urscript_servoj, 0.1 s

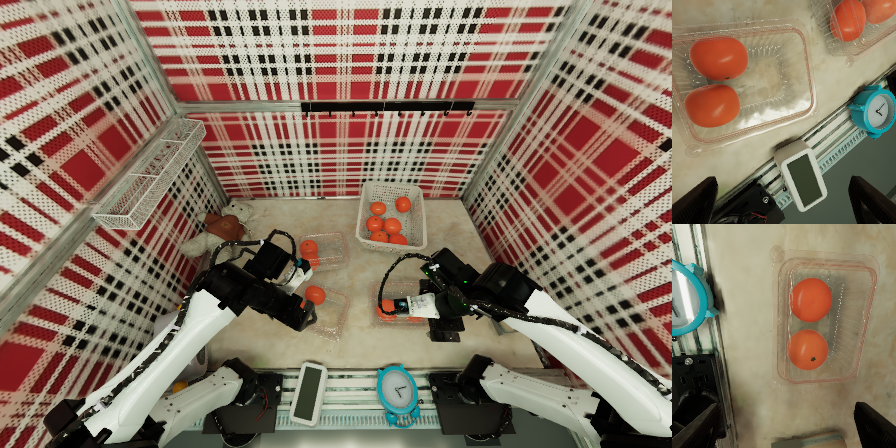R joints 39 62 64 -80 -1 -51, 144 -179 196, 14 14 -98, 99 0 14, 94. L joints -31 62 62 -73 19 -5, 149 150 198, 5 -42 -91, -49 -80 34, 93. Camera -51 54 796, 64 0 -77, -1 -100 0
servoj([0.6878, 1.0865, 1.1234, -1.4027, -0.0168, -0.8819]) # right
rq_move(1) # right
servoj([-0.5444, 1.0835, 1.0765, -1.2734, 0.3337, -0.0881]) # left
rq_move(4) # left

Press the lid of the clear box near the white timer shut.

servoj([0.6878, 1.0865, 1.1234, -1.4018, -0.0168, -0.8819]) # right
rq_move(0) # right
servoj([-0.5330, 1.0848, 1.0962, -1.3653, 0.3432, -0.0599]) # left
rq_move(1) # left
